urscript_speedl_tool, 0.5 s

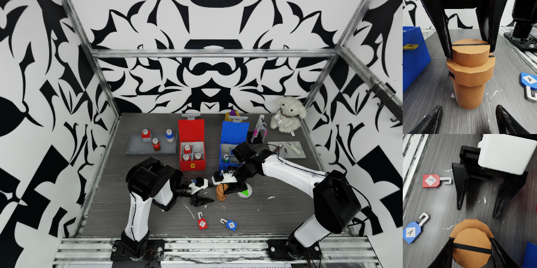R 109 795 348, -56 82 -14, -24 0 97, 41. L 54 858 348, 98 21 0, 0 -1 -100, 63. Camera 892, 1 78 63, 100 -1 0

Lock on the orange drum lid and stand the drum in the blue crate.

speedl(in_tool([0.001, 0.003, -0.001, -0.07, -0.01, 0.10]), a=5) # right
rq_move(170) # right
speedl(in_tool([0.000, 0.000, 0.000, 0.00, 0.00, 0.00]), a=5) # left
rq_move(73) # left
